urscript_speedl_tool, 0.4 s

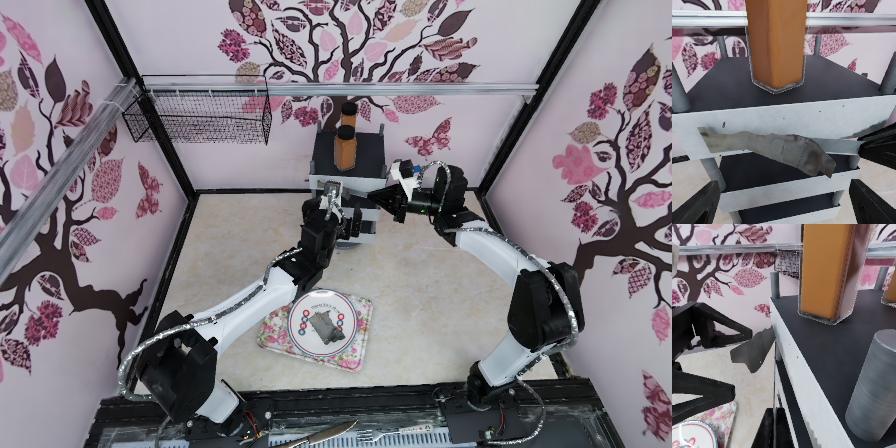R 107 559 543, -96 9 25, 25 3 97, 2. L 15 560 517, 24 14 96, 97 0 -24, 93. Camera 870, 2 78 63, 100 -2 0

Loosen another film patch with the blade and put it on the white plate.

speedl(in_tool([0.018, -0.022, 0.000, 0.03, 0.02, -0.04]), a=5) # right
rq_move(255) # right
speedl(in_tool([0.001, 0.000, 0.001, 0.00, 0.00, 0.00]), a=5) # left
rq_move(0) # left
